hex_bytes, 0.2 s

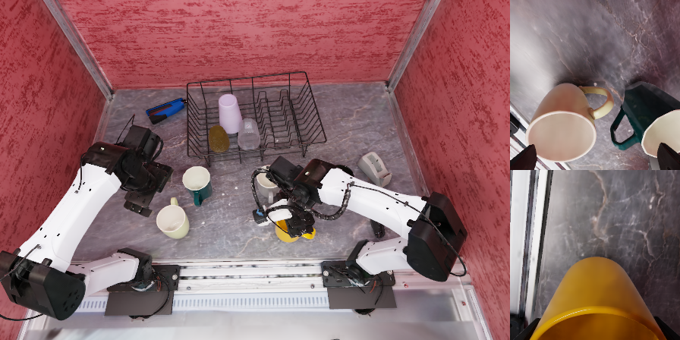R 79 790 289, -16 98 -6, -25 2 97, 81. L -279 723 342, 5 99 14, 38 -15 91, 93. Camera 889, -2 87 50, 100 2 0

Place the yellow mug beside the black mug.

708A007C1749806BD14EB62475B8808AA7D39C8000
